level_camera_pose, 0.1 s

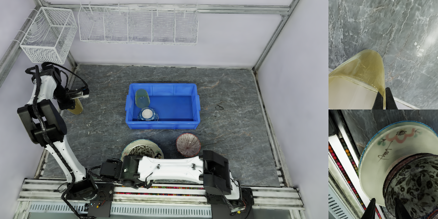R -110 815 177, -6 96 26, 32 -23 92, 28. L -463 836 501, 1 100 5, 48 4 -88, 4. Camera 930, 1 86 50, 100 -1 0
R473704294494596526532477592028 L384709375501600505548504412004

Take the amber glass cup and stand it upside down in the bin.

R472696295482596520538488592033 L392696373513599509548502412000
